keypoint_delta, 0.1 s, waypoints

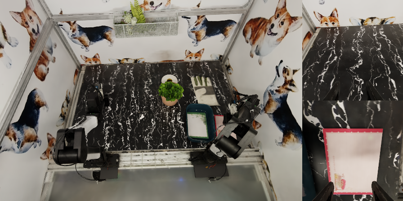R 443 907 384, 1 99 17, 100 0 -10, 58. L -327 849 563, -6 43 90, 100 6 4, 40. Camera 983, -2 86 52, 100 3 0

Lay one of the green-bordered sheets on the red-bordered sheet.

R471472505495500488486505488 L500500499496500500505501501
